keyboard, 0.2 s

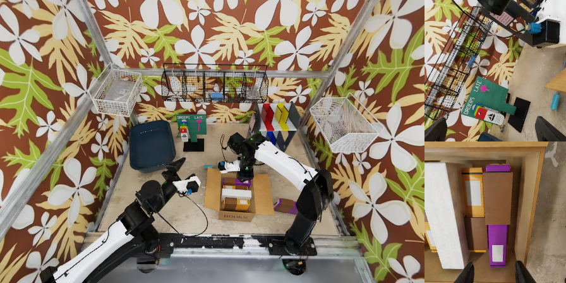R 144 726 382, -2 100 -2, 8 2 100, 38. L -93 601 353, 54 9 83, 39 85 -35, 82. Camera 880, 1 77 63, 100 -1 0

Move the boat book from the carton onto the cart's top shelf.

R> x1
